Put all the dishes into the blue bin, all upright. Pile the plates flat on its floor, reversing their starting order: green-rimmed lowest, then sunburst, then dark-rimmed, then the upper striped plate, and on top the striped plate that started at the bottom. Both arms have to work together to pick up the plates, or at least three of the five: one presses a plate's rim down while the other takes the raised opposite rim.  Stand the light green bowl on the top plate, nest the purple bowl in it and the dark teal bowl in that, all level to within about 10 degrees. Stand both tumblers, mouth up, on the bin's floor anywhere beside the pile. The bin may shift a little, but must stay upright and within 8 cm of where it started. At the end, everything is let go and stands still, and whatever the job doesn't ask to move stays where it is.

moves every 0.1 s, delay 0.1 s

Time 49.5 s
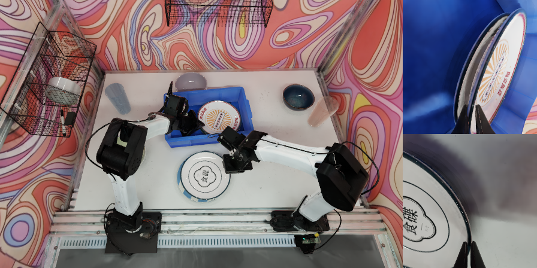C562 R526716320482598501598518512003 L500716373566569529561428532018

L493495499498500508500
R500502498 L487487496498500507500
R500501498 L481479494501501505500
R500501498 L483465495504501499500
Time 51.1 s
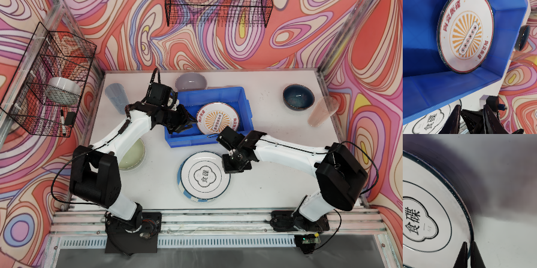C562 R525716320482598501598518512003 L491689358567570522565429528027

L489493464504510499500
L486502460503510499500
L486510460502510499500
L487512462503509499500
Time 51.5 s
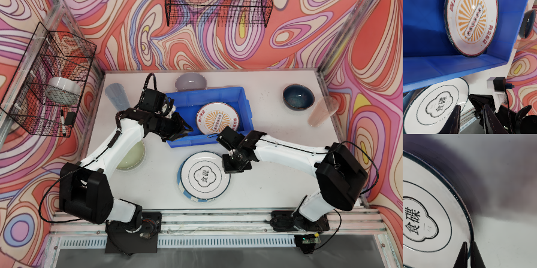C562 R525716320482598501598518512003 L486687347567572518568431523027

L488513464503509498500
L487513466504508498500
L487514467504508498500
L488516467504508498500
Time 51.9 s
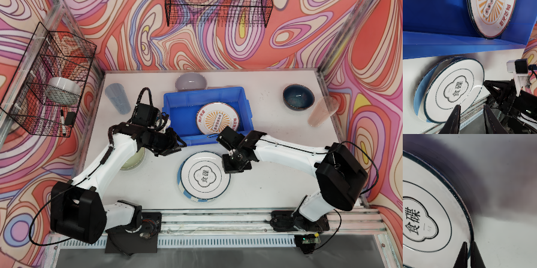C562 R525716320482598501598518512003 L480693334566574514572433520027

R500504500 L489517467503508497500
R500507500 L490516470503508497500
R500508500 L494510479503507496500
R500508500 L496508482504506496500
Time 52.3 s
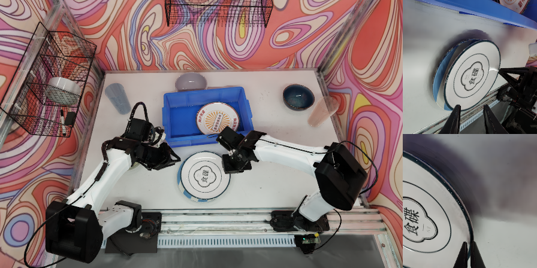C562 R525717320482598500598518512003 L475699323565576510574435517027

R500508500 L498506485504506496500
R500509500 L497507484503505496500
R500509500 L498505488503505496500
R499509500 L499505490502504496500
